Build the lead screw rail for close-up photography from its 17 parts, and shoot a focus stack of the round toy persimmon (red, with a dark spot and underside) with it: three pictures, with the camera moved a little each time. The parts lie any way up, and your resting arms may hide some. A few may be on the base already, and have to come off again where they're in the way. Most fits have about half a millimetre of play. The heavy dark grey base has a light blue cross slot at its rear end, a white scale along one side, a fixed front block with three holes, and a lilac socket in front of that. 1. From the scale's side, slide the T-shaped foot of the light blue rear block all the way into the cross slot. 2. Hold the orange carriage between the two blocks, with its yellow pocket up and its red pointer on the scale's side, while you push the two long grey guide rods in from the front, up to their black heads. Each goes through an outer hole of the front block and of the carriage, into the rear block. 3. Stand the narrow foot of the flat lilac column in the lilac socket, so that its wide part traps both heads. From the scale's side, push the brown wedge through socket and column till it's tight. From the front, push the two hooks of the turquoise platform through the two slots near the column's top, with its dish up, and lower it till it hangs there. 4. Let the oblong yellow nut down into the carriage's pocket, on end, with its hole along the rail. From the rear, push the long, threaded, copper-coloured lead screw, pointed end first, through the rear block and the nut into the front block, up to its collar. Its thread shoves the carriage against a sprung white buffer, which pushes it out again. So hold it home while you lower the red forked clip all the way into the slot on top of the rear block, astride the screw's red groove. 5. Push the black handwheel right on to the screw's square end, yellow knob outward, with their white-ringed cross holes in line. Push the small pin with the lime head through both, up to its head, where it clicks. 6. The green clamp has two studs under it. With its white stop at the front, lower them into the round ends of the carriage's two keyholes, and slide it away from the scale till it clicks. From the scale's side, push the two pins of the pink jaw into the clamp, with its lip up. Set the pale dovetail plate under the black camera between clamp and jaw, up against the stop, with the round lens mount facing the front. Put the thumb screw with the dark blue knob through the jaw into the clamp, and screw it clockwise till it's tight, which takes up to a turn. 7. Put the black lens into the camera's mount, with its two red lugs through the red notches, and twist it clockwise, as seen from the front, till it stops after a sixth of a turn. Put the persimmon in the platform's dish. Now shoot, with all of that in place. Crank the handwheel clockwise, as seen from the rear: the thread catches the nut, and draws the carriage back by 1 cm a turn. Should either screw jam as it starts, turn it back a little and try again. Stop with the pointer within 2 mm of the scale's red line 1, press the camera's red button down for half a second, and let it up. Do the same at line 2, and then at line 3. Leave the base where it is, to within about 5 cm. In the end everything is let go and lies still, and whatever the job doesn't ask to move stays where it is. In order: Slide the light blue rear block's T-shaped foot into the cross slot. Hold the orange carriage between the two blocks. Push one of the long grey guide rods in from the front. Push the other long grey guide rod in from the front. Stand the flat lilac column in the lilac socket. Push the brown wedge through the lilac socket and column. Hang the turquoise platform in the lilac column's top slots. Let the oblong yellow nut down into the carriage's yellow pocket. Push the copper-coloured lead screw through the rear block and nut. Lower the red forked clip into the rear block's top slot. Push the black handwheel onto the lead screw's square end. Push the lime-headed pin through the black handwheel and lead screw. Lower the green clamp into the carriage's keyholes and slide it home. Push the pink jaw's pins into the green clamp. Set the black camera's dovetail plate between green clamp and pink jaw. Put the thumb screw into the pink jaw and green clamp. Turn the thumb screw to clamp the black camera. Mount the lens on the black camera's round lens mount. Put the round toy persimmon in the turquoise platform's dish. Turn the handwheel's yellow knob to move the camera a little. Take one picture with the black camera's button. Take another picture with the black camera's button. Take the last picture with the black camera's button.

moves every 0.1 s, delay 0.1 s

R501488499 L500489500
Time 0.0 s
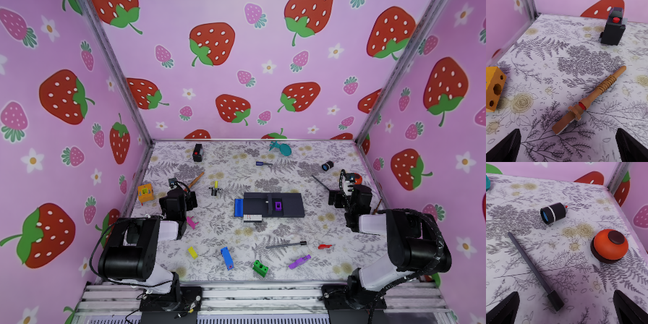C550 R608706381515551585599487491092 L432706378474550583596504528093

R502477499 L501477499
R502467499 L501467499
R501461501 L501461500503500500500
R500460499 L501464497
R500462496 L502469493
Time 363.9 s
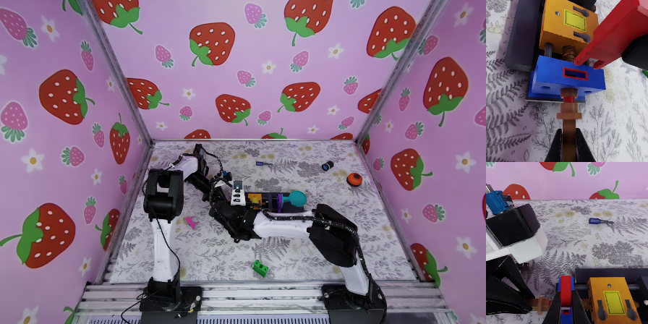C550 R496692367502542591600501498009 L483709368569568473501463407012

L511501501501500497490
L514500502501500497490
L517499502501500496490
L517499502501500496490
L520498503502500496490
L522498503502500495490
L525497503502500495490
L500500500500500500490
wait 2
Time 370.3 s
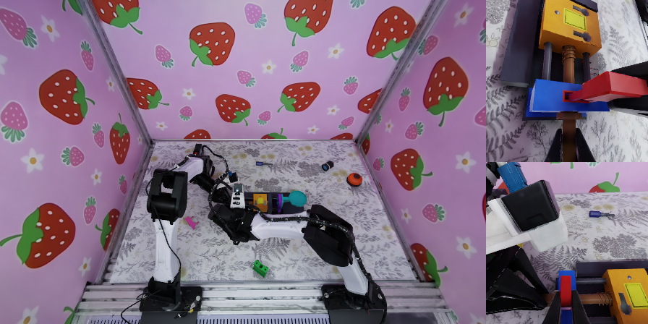C550 R496697366503544590600502496009 L489710368569567473500463407012

R502501503 L519493501501501492490
R501501502 L519492501501501492490
L520493501501501492490
L520493501501501492490
L519492501501501492490
L519492501501501492490
L520492501501501492490
L520493501501501492490
L519492501501501492490
R500502501 L519493501501501492490
R500503501 L519493501501501492490
R501504501 L520493501501501492490
R502505502 L519493501501501492490
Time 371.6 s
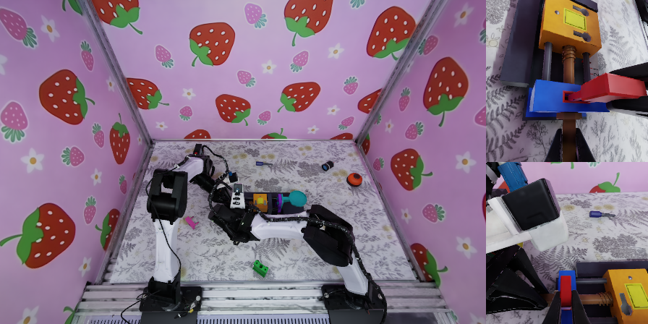C550 R496697366502544590600502496009 L489710368569567473500463407012

R501504502 L519493501501501492490
R501504501 L520493501501501492490
L519492501501501492490
L519492501501501492490
L519493501501501492490
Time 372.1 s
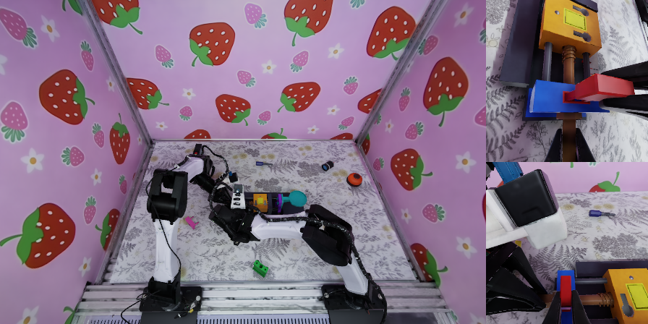C550 R496698366503543590600502496009 L489710368569567473500463407012

L519493501501501492490
L519492501501501492490
L519492501501501492490
R500503500 L519493501501501492490
R500505499 L519493501501501492490
R500505499 L519493501501501492490
R500507500 L519492501501501492490
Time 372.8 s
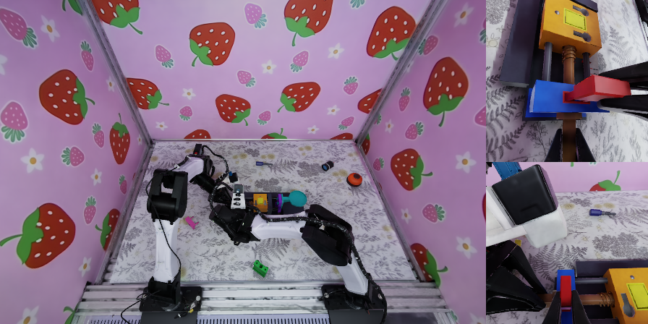C550 R496699366502544590600502496009 L489710368569567473500463407012

R500508500 L519493501501501492490
R500507500 L519493501501501492490
R500507500500501501491 L519493501501501492490
R500508500 L519493501501501492490
R500507500 L519493501501501492490
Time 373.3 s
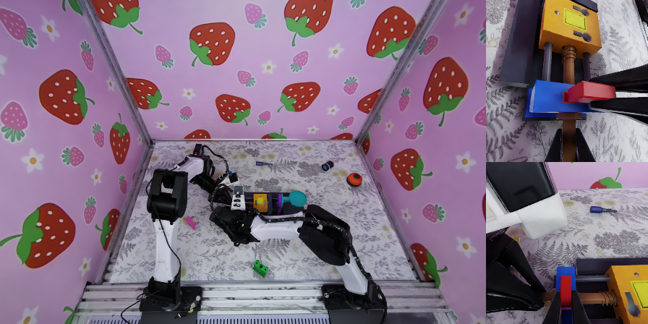C550 R496702366502544590600502496009 L489710368569567473500463407012

R500507500 L519492501501501492490
R500507500 L519492502502501492490
R500506500 L519493501502501492490
R500504500 L519493501501501492490
R500504500500501500491 L519493501501501492490
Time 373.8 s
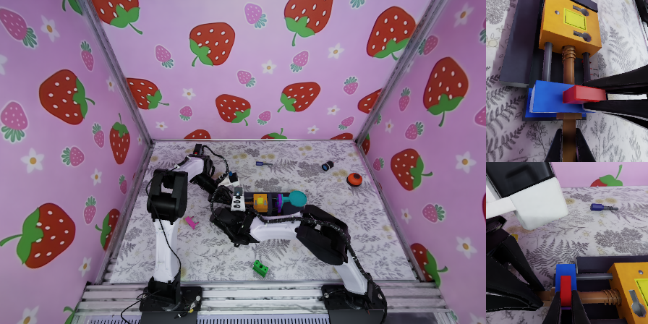C550 R496703367502544590600502496009 L489710368569567473500463407012

R500501500 L519493501501501492490
R500498500 L519493501501501492490
R500496500500501501491 L519493501501501492490
R500499500 L519493501501501492490
R500501500499501500491 L519493502502501492490
L519493501501501492490
L519493501501501492490
L519493501501501492490
L519493501501501492490
L519493501501501492490
L519493501501501492490
L519493501501501492490
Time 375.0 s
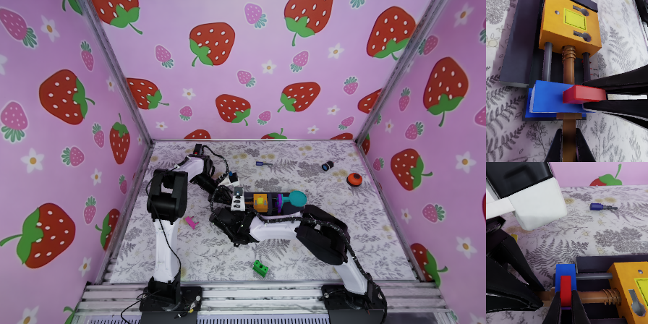C550 R496703367503544590600502496009 L489710368569567473500463407012

L519493501501501492490
L519493502502501492490
L515494501501501493490
L512495501501501495490
L510496500501500496490
L507497500500500497490
L505499500500500498490
L502500499500500499490
R500501500500499500526 L502499499500500499526
R500501500500499500525 L503499499500500499526
R500501500501500500520 L502500499500500500520
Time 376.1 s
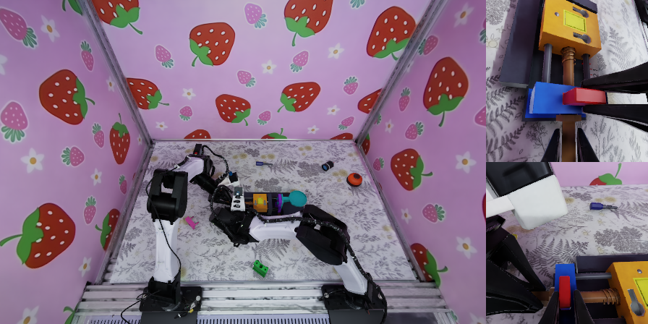C550 R496704366503545589600502496033 L489709368570567473500463407036

R500498500 L501502500
R500496500 L500504500
R500496500 L499504500
R500496500 L500504500
R499496500 L500504500
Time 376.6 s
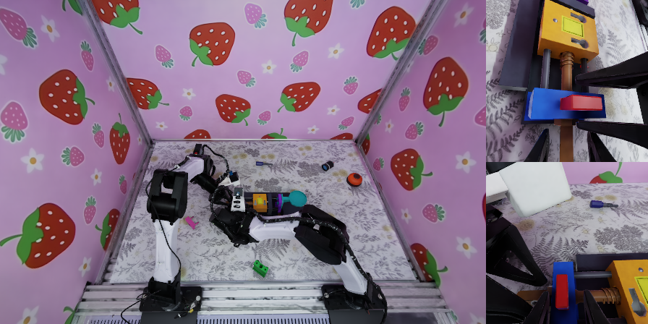C550 R496705367503545589600502496033 L490709368570567473500463407037

R500495500 L499503500
R500495500 L499503500
R500496501 L499503500
R500496501 L499503500
R500496501 L499503500
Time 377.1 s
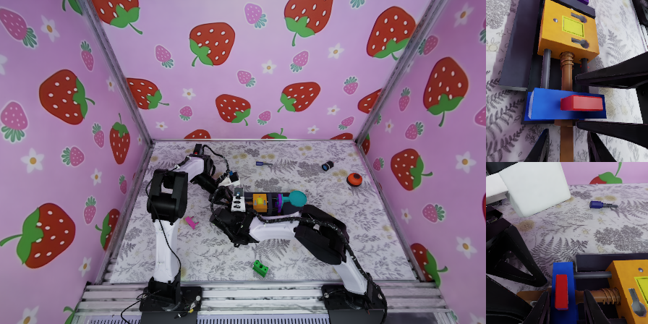C550 R496705367503544589600502495033 L490709368570567473500463407037

R500496500 L499503500
R500497500 L499503500
R500497500 L499502500
R500497500 L499502500
R500497500 L499502500
R500498500
R500498500
R500498500
R500498500
R500498500
R500498500
R500498500
hold
R500498500
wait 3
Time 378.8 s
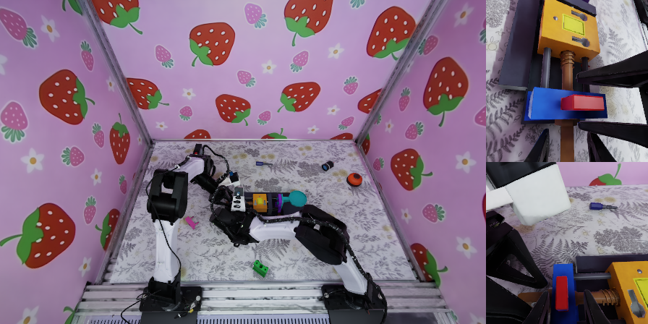C550 R496704367503544590600502495033 L490709368569567473500463407037

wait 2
R499496488 L493491505501500499500
R498492476501499499500 L487482510502500499500
R501485471500499499500 L479474513502499502536
R504480469499498498500 L472470515500498504536
R517480487496499496500 L476476508496495508520
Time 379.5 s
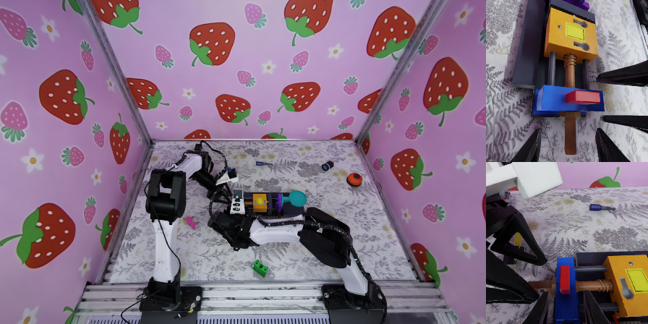C550 R495698360501543590600503497033 L486703372569569476502466406072

R530482504493500494500 L484482501493494511500
R536485514490499492500 L490488496491493513500
R529495513490498492500 L494489497493494510500
R527498511489496492500 L496488500495493511500
R527500507488493491500 L496488501495491512500
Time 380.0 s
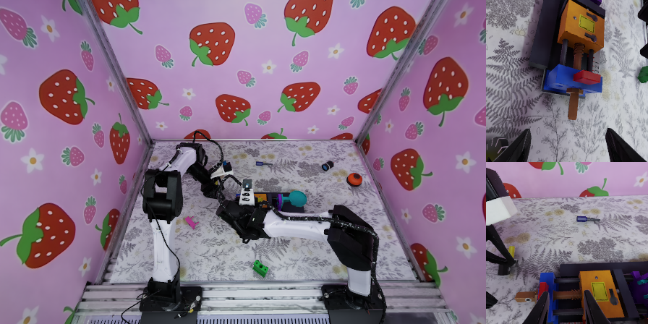C550 R506687365505547588600500494033 L480701373562575476514459410073

R530498507486492490500 L496486503495490513500
R535494509486491491500 L495484505496489514500
R537493509486491492500 L494483506497488514500
R535498506486490491500 L494485505498488514500
R534501502485488491500 L494485505498487514500
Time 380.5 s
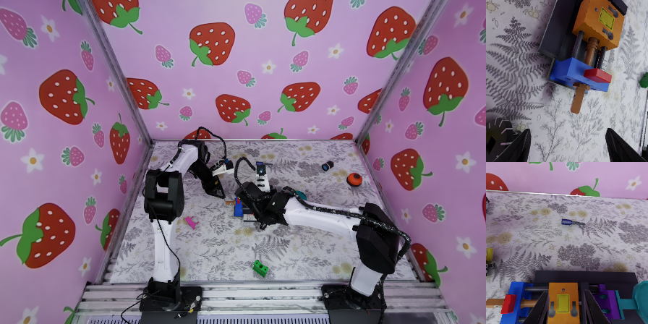C550 R521679370504556582600493500033 L479701375552582477532456416073

R535504500485487491500 L494484507499486514500
R535505498485486491500 L494482509501486513500
R536505496485485492500 L495482511502485513500
R535506494485484493500 L495482512503485513500
R534508492485484493500 L495481514504485512500
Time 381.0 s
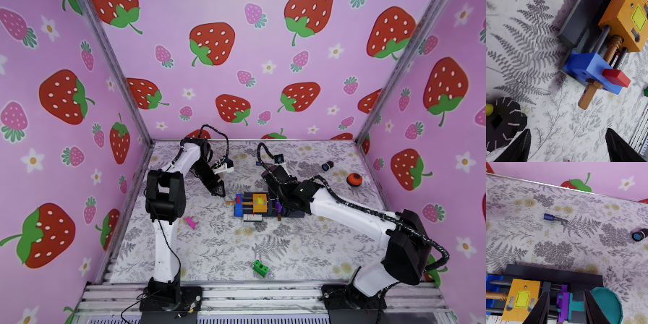C550 R539674372502566575598486510033 L477701377541589479552459425073

R533509489485483494500 L495482514505484512500
R532510486485481494500 L495483514505484512500
R531511484485481495500 L495484514505484512500
R530512480486479496500 L495484516505484511500
R528514477486478497500 L495486517506483511500
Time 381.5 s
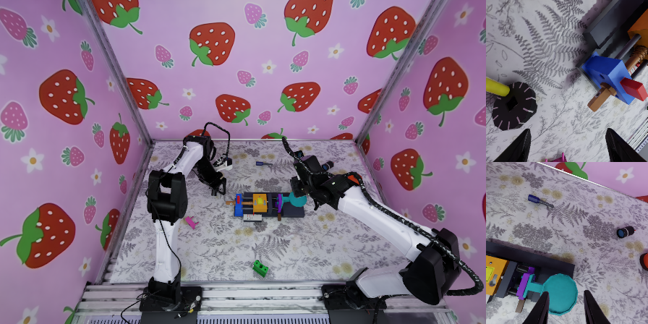C550 R557671369497574567595481525033 L475701379530594484570467436073

R526515475486477498500 L495488516505483511500
R524515473487476500500 L495490516505483511500
R522516470488474502500 L496489517506482511500
R516517470488475502500 L496491517506483511500
R512516467490473505500 L495494517506482511500
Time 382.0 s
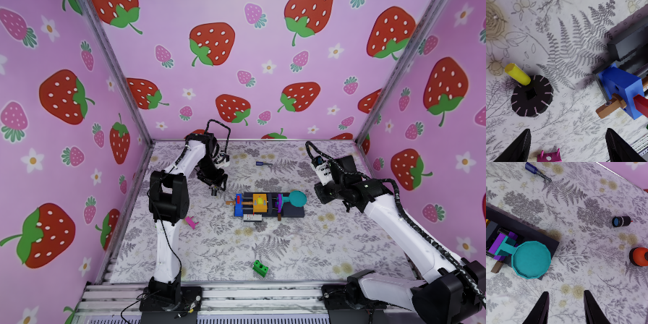C550 R574673360489581557589482543034 L473701383520597490584478451073

R509516464491471507500 L495495519506480512500
R505516468492474508500 L495496517506483510500
R499513468494474511500 L495499518506482510500
R494512470496474513500 L495503518506482510500
R494512470497476514500 L495504518506483509500
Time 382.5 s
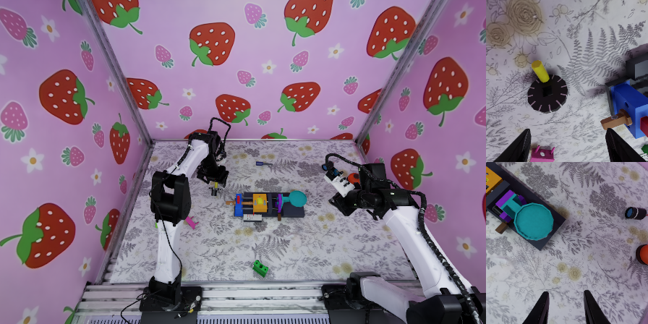C550 R584676349473584548577490563034 L472701386508600496595491471073

R492509474499479515500 L496508516505485509500
R487506479501480515500 L496510514505487508500
R486505483501483515500 L497512513504489507500
R485503486501485515500 L497511511504491506500
R486502488501487514500 L497512508503492505500
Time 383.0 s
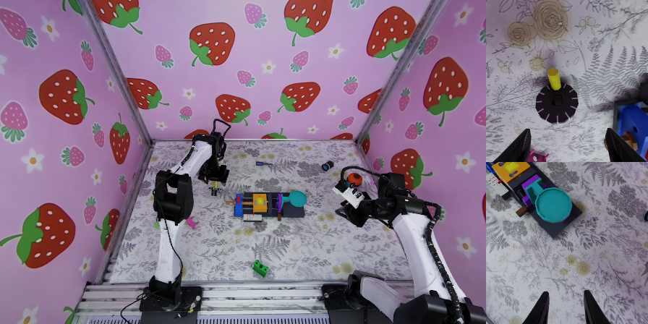C550 R586678343460580544569494572034 L471704389502600499598497483073

R487501489501489514500 L497511506502493505500
R487501492500492512500 L496506505502495504500
R487500495499494511500 L494502504502497503500
R486499497498495510500 L493500503502499503500
R488500498498496509500 L494499503
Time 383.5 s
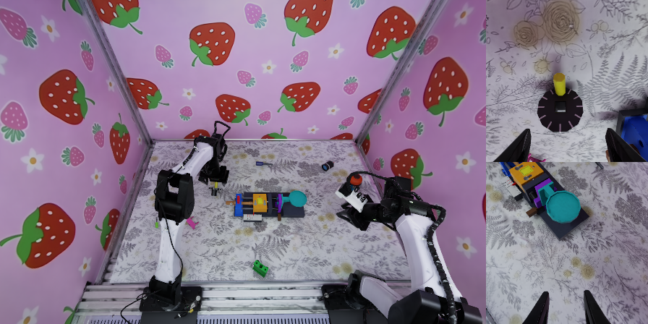C550 R586678342454577544565496576034 L471706389500600499599500487073

R488500498498497509500 L495498504502499502500
R489500499498497509500 L495497504502499502500
R489500499498497509500 L495497504
R489500498498497509500 L495497504
R490500499498497508500 L496497504
R492500499499498506500 L498497503
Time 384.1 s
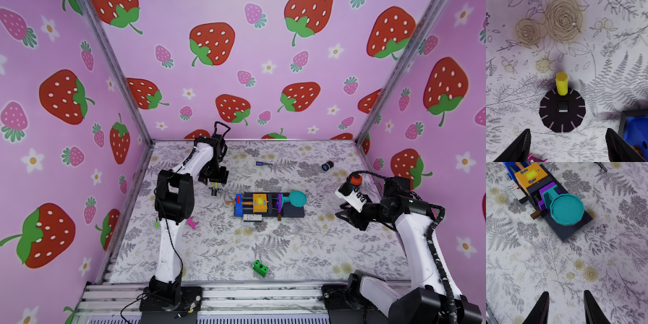C550 R584678341450576542564499577034 L470707389498600499599501487073

R495500499499499504500 L499497503
R497500499 L500497503
L500497503
L501497503
L501498502
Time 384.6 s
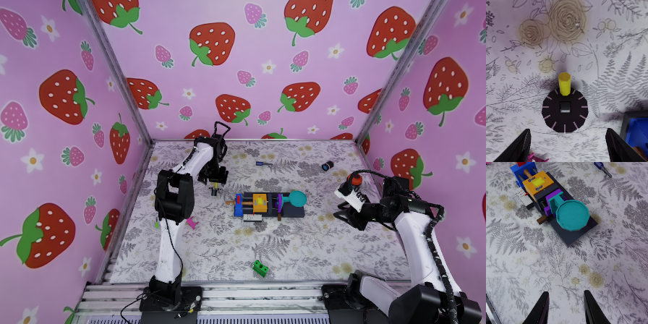C550 R583678341447574541563502578034 L469706390498600500599502487073

L501498502
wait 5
L498501500
L496503501
L494505501
L494505500
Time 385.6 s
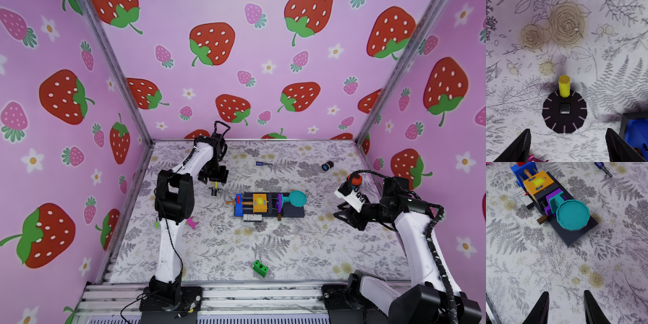C550 R583678341447574541563502578034 L469706391498600501599502488073

L493507499500500500500
L492510497
L493510496
L494509497
L496508498
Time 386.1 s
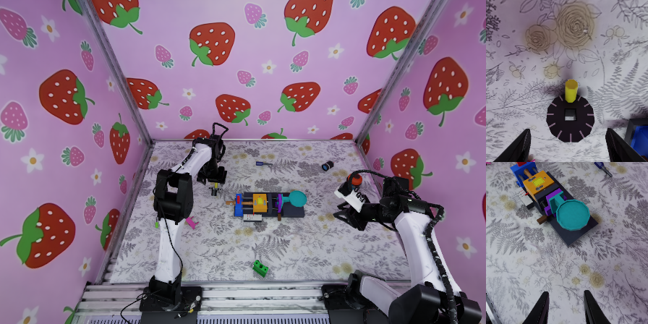C550 R583678341447574541563502578034 L468709391498600501599502489073

L497510497
L497508496
L497509496
L497510496
L497511496
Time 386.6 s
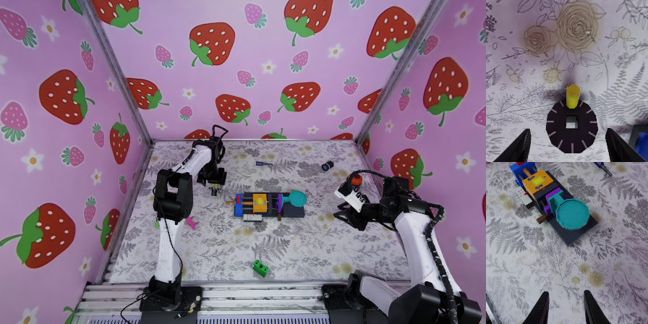C550 R583678341447574541563502578034 L468712391498600502599502489073

L497511496
L497512497
L497511496
L497512496
L497514496
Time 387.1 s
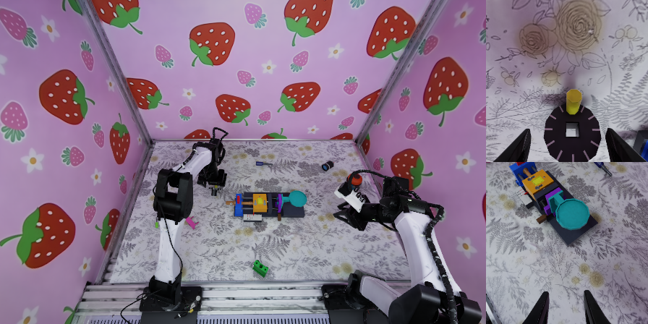C550 R583678341447574541563502578034 L468714391498600502599502490073

L497513496498502501500
L499512495497502501500
L502511493497502501500
L501511493497502501500
L500511493497501501500
L499511493497501501500
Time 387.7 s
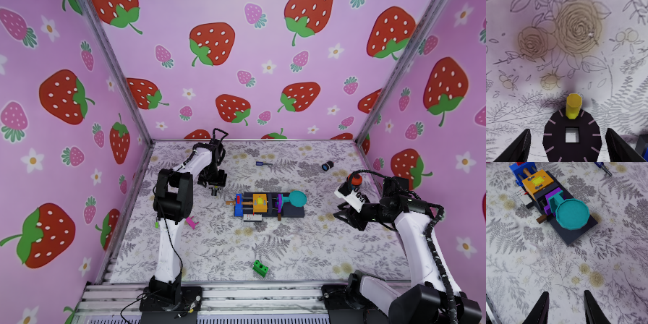C550 R583678341447574541563502578034 L468714392499600503599502490073

L498511493496501501500
L498511493496501501500
L498510493496501501500
L499510493497501501500
L499509494497501501500
L499507496
L500503500
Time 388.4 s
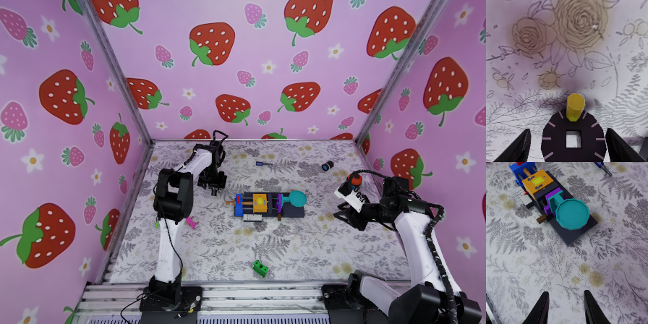C550 R583678341447574541563502578034 L467717390498600501599502489073

hold
hold
L500498501
L500498501
L501498501
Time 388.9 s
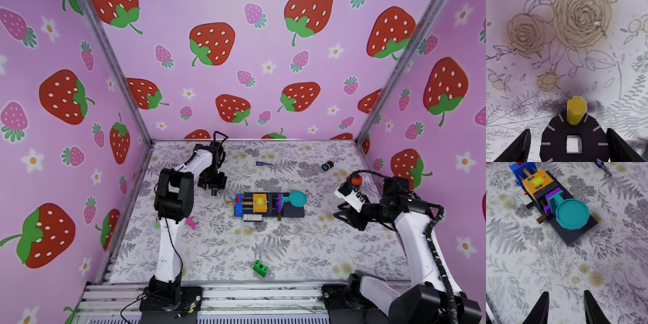C550 R583678341447574541563502578034 L467717390498600501599502489073

L501498501
L501498501
L501498501
L501498501
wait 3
L500500499500500500460
L500500500500500500460
L500500500500500500460
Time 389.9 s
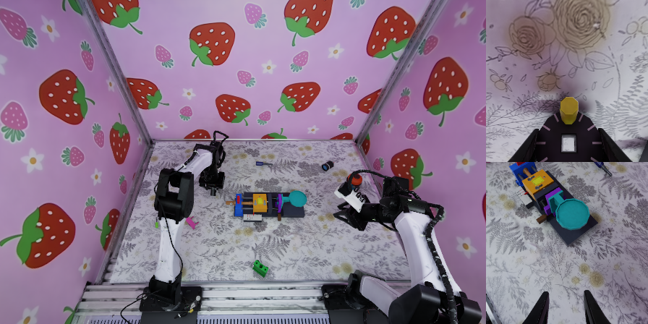C550 R583678341447574541563502578034 L467717390498600501599502489056

L500500500500500500460
L500500500500500500460
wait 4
L501485501501500499490
L502469502502500499490
L501464499500493497490
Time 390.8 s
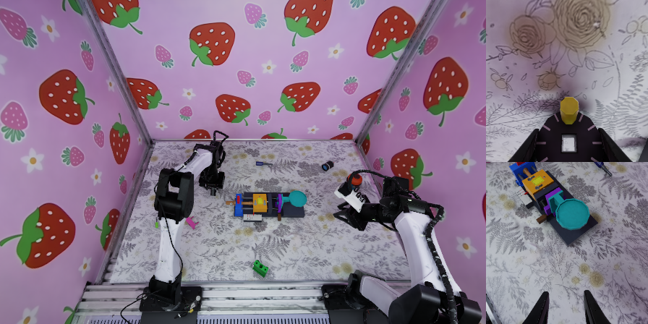C550 R583678341447574541563502578034 L467715391498600501599502489056

L499465494498486495490
L496474486494480493490
L495480483493476493490
L494484482492473492490
L493486483492472493490
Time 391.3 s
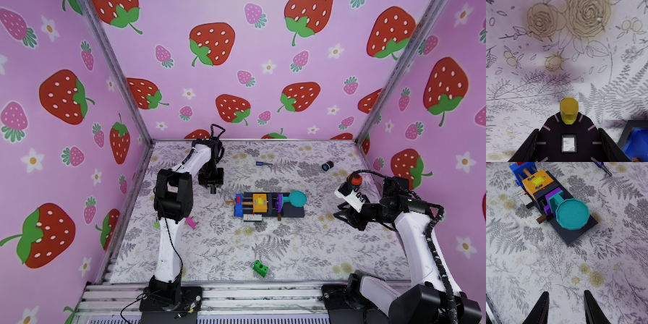C550 R583678341447574541563502578034 L467710388501600494600499506056

L494487483491471493490
L495488481491472493490
L496488481490472494490
L497488481490472494490
L497487482490471494490
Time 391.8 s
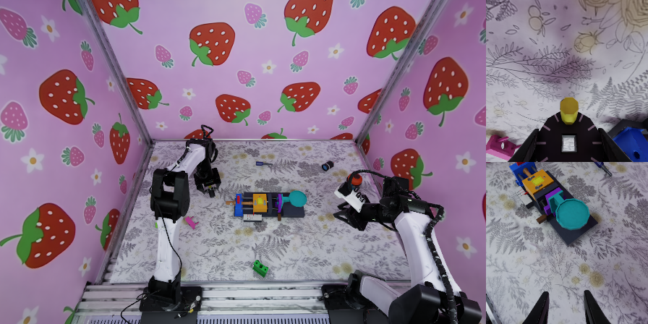C550 R583678341447574541563502578034 L465710383510598484593497537056

L497488482490471495490
L497488482489471495490
L498487483489471495490
L499486483489472495490
L499487483488472496490
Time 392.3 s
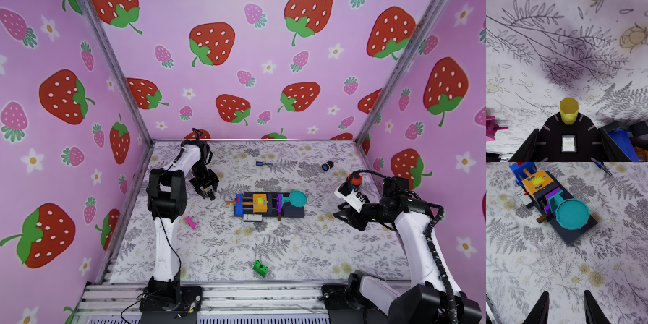C550 R583678341447574541563502578034 L464711379519595476577500564056

L500486483487472496490
L500486483487472496490
L500487482486472496490
L500488482485472497490
L501487483485472497490
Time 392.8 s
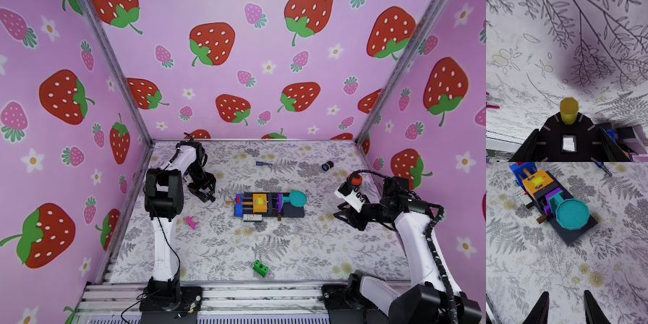C550 R583678341447574541563502578034 L463711376529591471555509583056

L502487483485472497490
L502488482484472497490
L502488483484472497490
L504488484483472497490
L505488485483472497490
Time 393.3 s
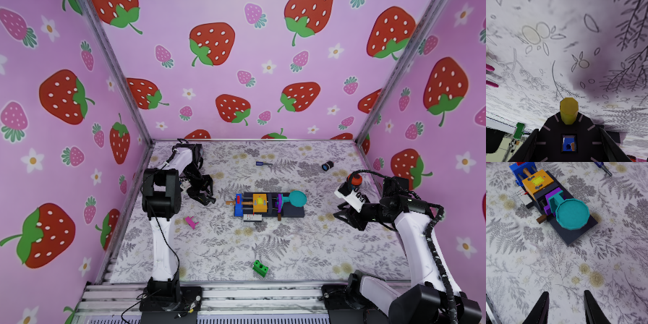C550 R583678341447574541563502578034 L463711372538586467529523593056

L508492486483473497490
L510496487483473497490
L514496490487479498490
L517494493491485498490
L517493495494491498490
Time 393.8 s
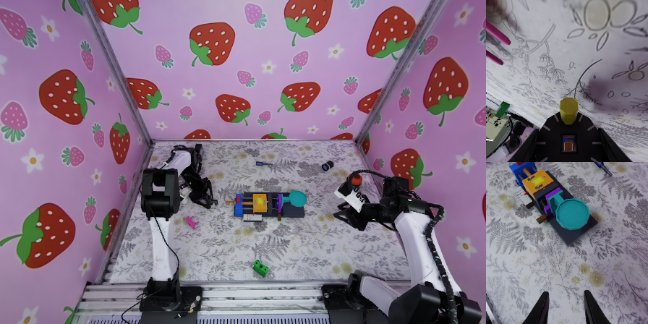C550 R583678341447574541563502578034 L466713370547581465506537593056

L517493494495494497490
L517493492496495497490
L515494492496496497490
L511494492496496498490
L505493494497496498490
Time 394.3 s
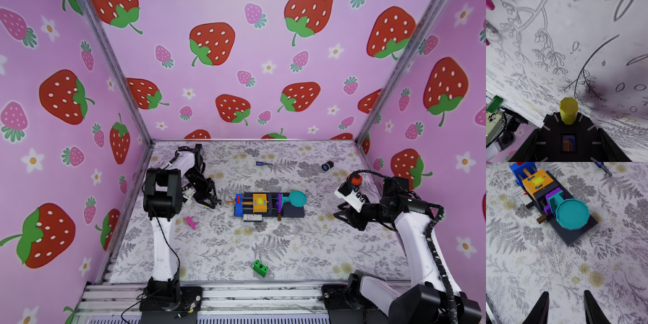C550 R583678341447574541563502578034 L470713370548581465504538592056

L499494495497497499490
L498494494497497499490
L499494494497497499490
L500494494497497499490
L499494494497497499490
L499494494497497499490
L499494494497497499490
L500494493497498499490
L501493494498498499490
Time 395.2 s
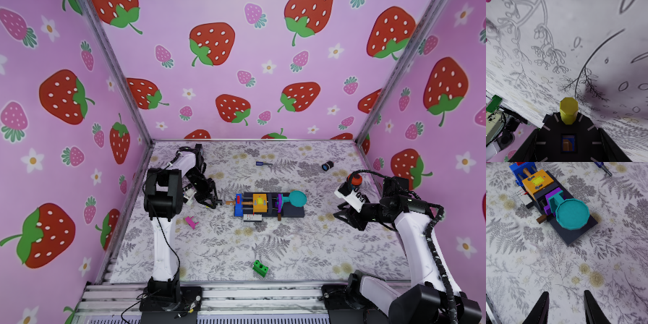C550 R583678341447574541563502578034 L470713369548580464503539592056

L500493496
L500493498
L500495500
L500498500
hold
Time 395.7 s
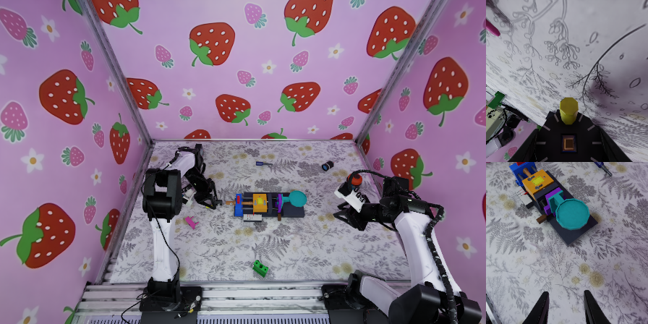C550 R583678341447574541563502578034 L470712368549579464502540592056

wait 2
L503499501
L506499501502500499490
L506498501
L508498502
L510499504503500499490
L509501504503501499490
